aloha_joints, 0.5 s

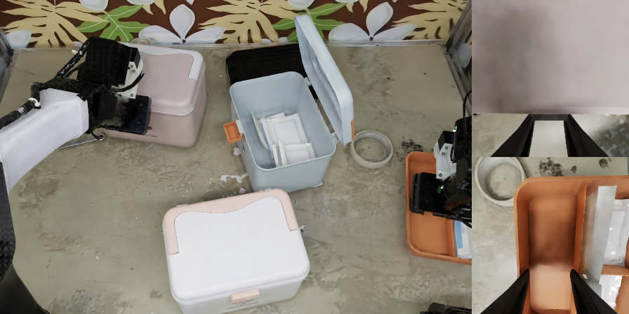R joints -13 71 41 -43 -1 0, 244 -352 77, 28 -6 -96, -22 -98 0, 60. L joints -15 99 71 -28 -2 -5, 426 194 124, 53 -10 -84, -19 -98 0, 42. Camera -98 16 789, 54 -2 -84, -3 -100 0
[-0.267, 1.733, 1.246, -0.493, -0.039, -0.086, 0.44, -0.229, 1.232, 0.722, -0.754, -0.012, 0.008, 0.63]

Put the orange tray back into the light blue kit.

[-0.272, 1.741, 1.256, -0.516, -0.031, -0.073, 0.33, 0.096, 0.969, 0.812, -1.101, 0.038, 0.237, 1.00]
